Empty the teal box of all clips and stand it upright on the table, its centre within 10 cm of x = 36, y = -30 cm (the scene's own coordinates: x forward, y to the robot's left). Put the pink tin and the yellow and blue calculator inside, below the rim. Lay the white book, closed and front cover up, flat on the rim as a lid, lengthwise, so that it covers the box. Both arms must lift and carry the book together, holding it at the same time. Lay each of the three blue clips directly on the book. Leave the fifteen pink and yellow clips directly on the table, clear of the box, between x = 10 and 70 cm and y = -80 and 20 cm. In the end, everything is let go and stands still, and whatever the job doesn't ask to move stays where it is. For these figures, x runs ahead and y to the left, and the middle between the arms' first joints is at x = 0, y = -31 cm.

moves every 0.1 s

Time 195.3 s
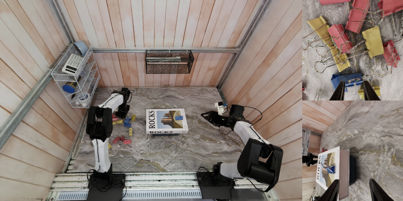C550 R587683367440554559568573503047 L453708381486599506530498595028

L498515497497501501500
L498515497496501501500
L498514496496501501500
L499511497497501500472
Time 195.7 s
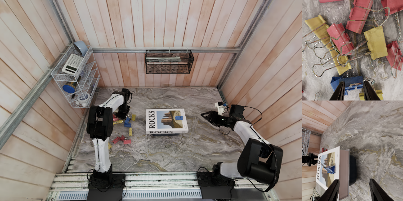C550 R587683367440554559568573503047 L452711381486599505530500595024

L499506498498501500472
L499503499499501500481
L499502499499501500481
L499502499499501500481
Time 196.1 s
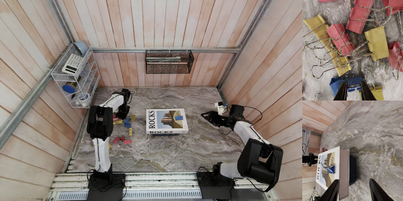C550 R587683367440554559568573503047 L452711381486599504530500595020

L499502499
L502497496
L504493494
L508483489
L512472485
L511459485
L510448489
L506449496
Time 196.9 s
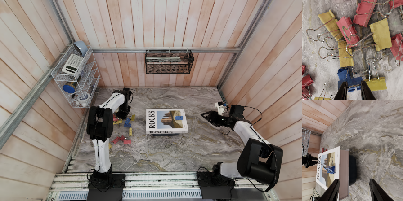C550 R587683367440554559568573503047 L454705378485599501531503595020

L504455498503499500490
L503469495
L502478494
L502482495
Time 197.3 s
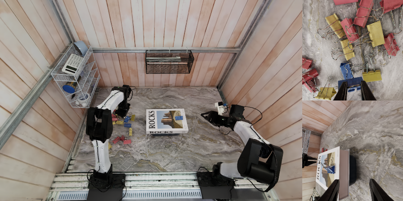C550 R587683367440554559568573503047 L454700377485599501531504595020

L503482498
L503482499503499499490
L503482499503499499490
L503483501504499499490
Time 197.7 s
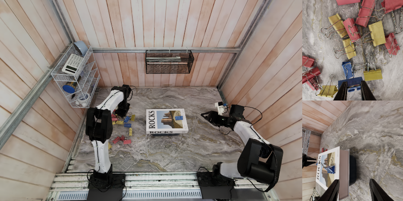C550 R587683367440554559568573503047 L454698376485599501530503595020

L503487501503500499490
L502494501
hold
L500503500
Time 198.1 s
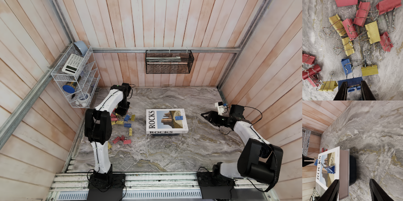C550 R587683367440554559568573503047 L455694377486599504530501595020

L500503500
L500503500
L500503500
L500503500
L500503500
L501503500
L501503500
L501503500
L500503500
L500503500
L500503500
L501503500
L500503500
L500503500
L504495500
L507488500500501501490
L526476499502509501490
L543465498504517501490
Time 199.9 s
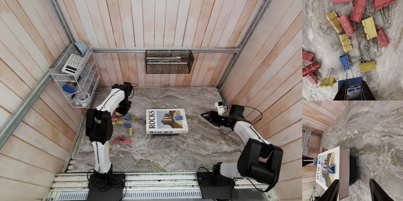C550 R587683367440554559568573503047 L460692377487599505534500594020

L561461495506527502490
L569461494507534504490
L570462494509538505490
L569464495510539505490
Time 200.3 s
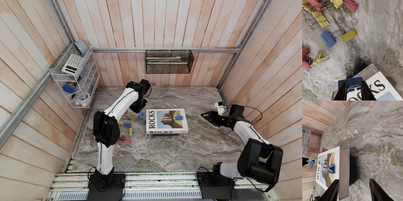C550 R587683367440554559568573503047 L486680375492598519565491575020

L567468497512539506490
L568471499513539506490
L569471500515540505490
L571469502516540504490
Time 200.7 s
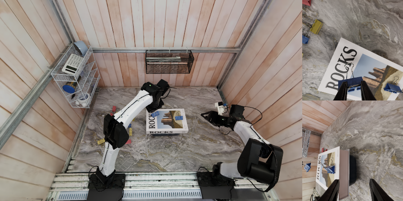C550 R587683367440554559568573503047 L511672372502595532590484541020

L566477503515537505490
L562486504513535506490
L539517503504524510490
L520543503496515514490
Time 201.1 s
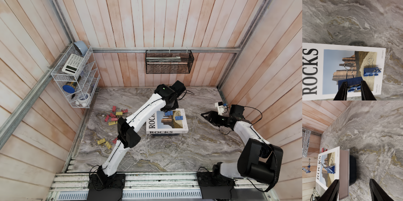C550 R587683367440554559568573503047 L532671371512592538598484508020

L501549504493507514490
L492541507494503512490
L490520507498502506490
L490507508501501503490
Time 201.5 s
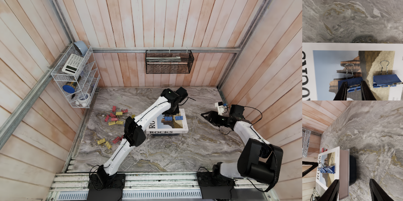C550 R587683367440554559568573503047 L532684371504595531600494505020

L490506507
L491506507501500503490
L490506507501500503522
L490506507501500503522
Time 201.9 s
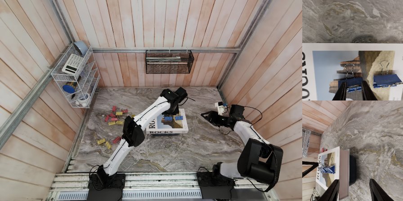C550 R587683367440554559568573503047 L532685371504595530600495504031

L491506507501500503518
L495495508503500501500
L499492507504500500500
L500493505503500500500
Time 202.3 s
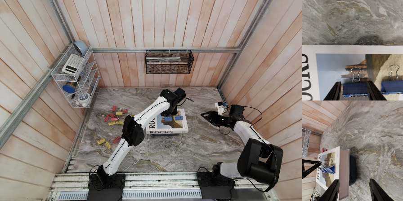C550 R587683367440554559568573503047 L530687372501595530600497504040

L500495503
L500497502
hold
hold
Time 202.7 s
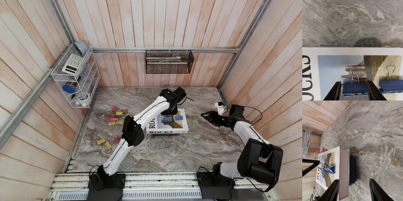C550 R587683367440554559568573503047 L530685373502595533600496504040

hold
L499503499
L499503498
L499503499
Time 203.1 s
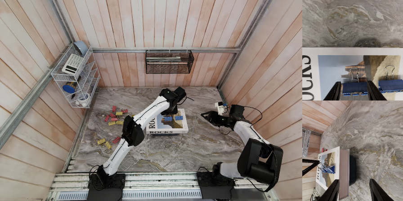C550 R587683367440554559568573503047 L530685373502594533600496504040

L500503499
L500503499
L500502499
hold
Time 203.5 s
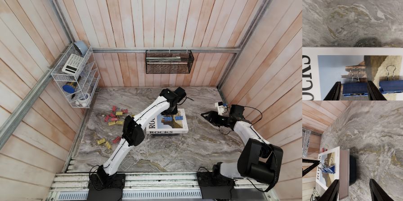C550 R587683367440554559568573503047 L530685373502595532600497504040

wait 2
L500494499501500498500
L500488499502500497500
L494471499504500495529
L490450500506501493529
L465452498504502494515
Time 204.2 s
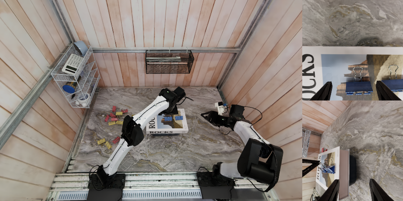C550 R587683367440554559568573503047 L528683373501595532600497504069

L443462495501503495500
L427482492497505497500
L430494496497506496500
L440509498497508496500
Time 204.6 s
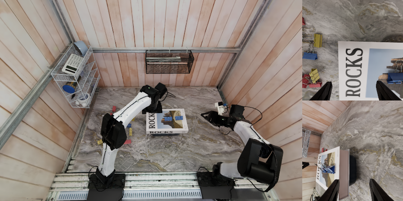C550 R587683367440554559568573503047 L501680370498597526600500506069

L444519497497510497500
L446523497497511496500
L445522498498511496500
L446520499499511496500
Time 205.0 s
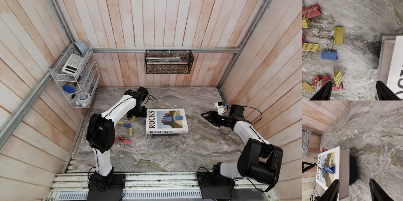C550 R587683367440554559568573503047 L477691367496599515600503502069

L448521499499511496500
L457518500500510496500
L464516501501510496500
L480508502504509496500
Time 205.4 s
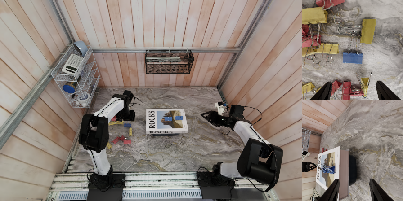C550 R587683367440554559568573503047 L459701366496600509600504497069

L490503503505508496500
L500496504506506495500
L505492505506504495500
L506491503505503496500
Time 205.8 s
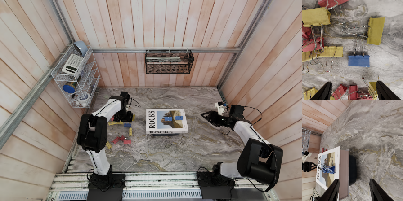C550 R587683367440554559568573503047 L457703366497599510600504493069

L506491502504502496500
L506491501504502496500
L506491501504502496500
L505492500503501496500
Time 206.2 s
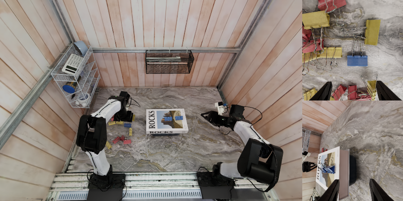C550 R587683367440554559568573503047 L457701367499599513600502492069

L503496500
hold
L500502499
hold
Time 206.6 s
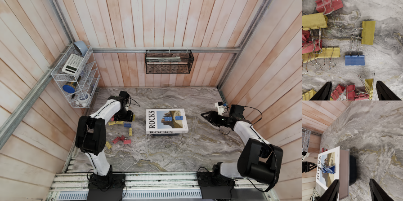C550 R587683367440554559568573503047 L458700367501599514600500491069

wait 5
L500506500498500501500
L501511500497500501500
L502522500494500502500
L502533500492500502500
L502538500493500502500
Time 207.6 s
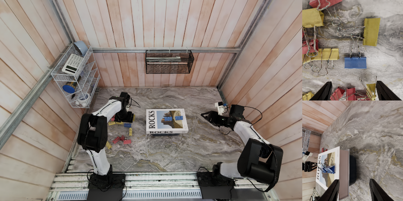C550 R587683367440554559568573503047 L458706366500600509600500492069

L502536501496500501500
L502532501
L502530503
L502525504
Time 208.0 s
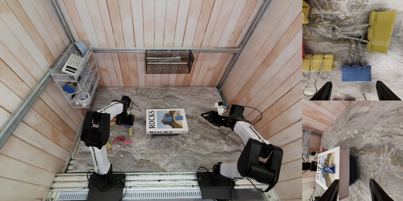C550 R587683367440554559568573503047 L458714366500600507600501492069

L503521503
L502514502
L502510501
L502508499
